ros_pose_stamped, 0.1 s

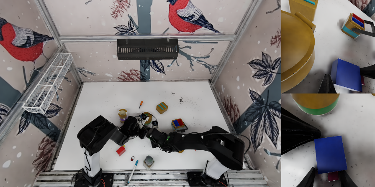R 230 -46 15, 53 14 -84, 28 -96 1, 40. L 289 -3 18, 35 -79 -51, -74 -57 36, 0. Camera -119 49 883, 64 0 -77, -1 -100 -1
right_pose: {position: {x: 0.2304, y: -0.0459, z: 0.0151}, orientation: {x: -0.949, y: -0.135, z: -0.284, w: 0.034}}
right_gripper: {position: 0.0399}
left_pose: {position: {x: 0.2889, y: -0.0032, z: 0.0182}, orientation: {x: 0.813, y: -0.303, z: 0.349, w: 0.354}}
left_gripper: {position: 0.0000}

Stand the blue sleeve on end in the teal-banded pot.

right_pose: {position: {x: 0.2299, y: -0.0450, z: 0.0186}, orientation: {x: -0.946, y: -0.138, z: -0.291, w: 0.040}}
right_gripper: {position: 0.0401}
left_pose: {position: {x: 0.2875, y: 0.0000, z: 0.0198}, orientation: {x: 0.815, y: -0.303, z: 0.346, w: 0.353}}
